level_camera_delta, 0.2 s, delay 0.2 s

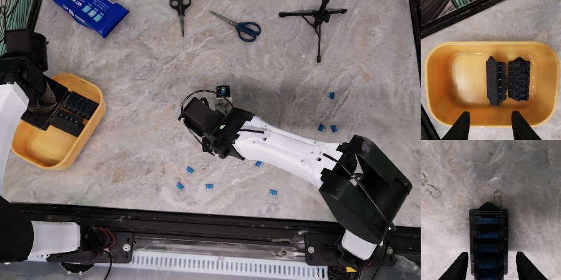R 11 804 271, 0 93 36, 100 -1 2, 52. L -389 705 301, -31 94 15, 44 0 90, 46. Camera 845, -3 95 31, 100 3 0

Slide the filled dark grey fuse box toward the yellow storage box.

R497509500499500499501 L500500500500500500501
